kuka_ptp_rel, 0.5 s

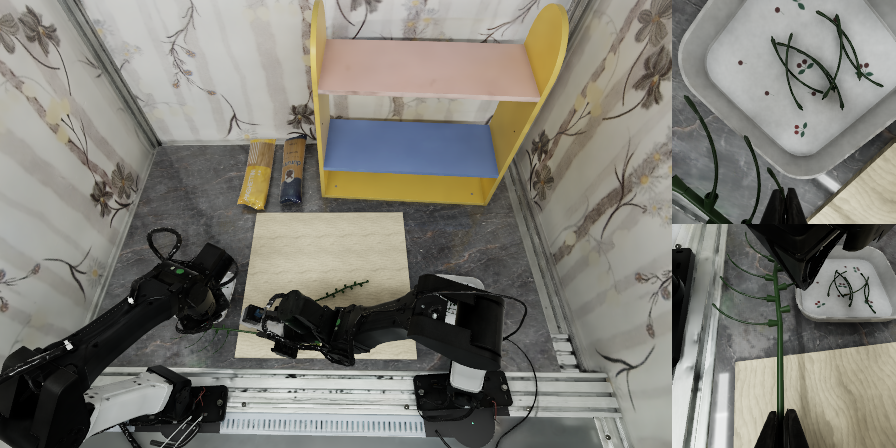R joints 70 101 43 23 -7 -6, 132 125 62, 15 80 -57, 98 -18 1, 4. L joints -26 69 41 -59 -9 -61, 179 250 61, 12 13 -98, 56 -82 -5, 3. Camera -123 -50 894, 54 0 -84, -4 -100 -3

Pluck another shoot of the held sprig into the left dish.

R: PTP_REL {A1 0.00, A2 0.00, A3 0.19, A4 -0.05, A5 0.39, A6 0.00}
R: GRIP(0.0)
L: PTP_REL {A1 11.11, A2 15.42, A3 16.65, A4 2.79, A5 0.77, A6 13.26}
L: GRIP(0.0)
